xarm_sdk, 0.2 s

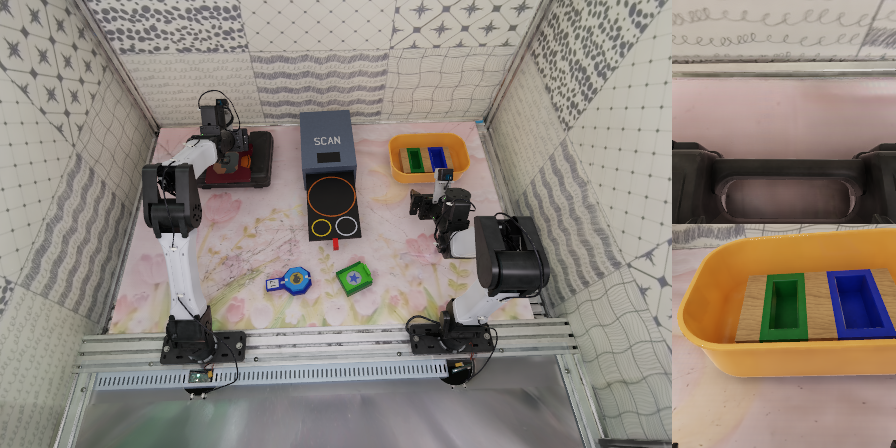R 390 -303 81, 91 7 -42, 4 -100 -7, 90. L 621 283 81, 74 -1 -67, -1 -100 0, 76. Camera -187 -10 941, 49 -2 -87, -4 -100 0
right.set_servo_cartesian([389.5, -302.6, 81.2, -169.9, -65.0, -6.7])
right.set_gripper_position(850)
left.set_servo_cartesian([621.2, 283.4, 80.8, 179.9, -47.8, -0.5])
left.set_gripper_position(719)

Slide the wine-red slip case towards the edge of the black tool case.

right.set_servo_cartesian([389.6, -302.6, 81.3, -169.9, -65.1, -6.7])
left.set_servo_cartesian([598.8, 283.7, 76.5, 180.4, -44.7, -1.4])
left.set_gripper_position(713)
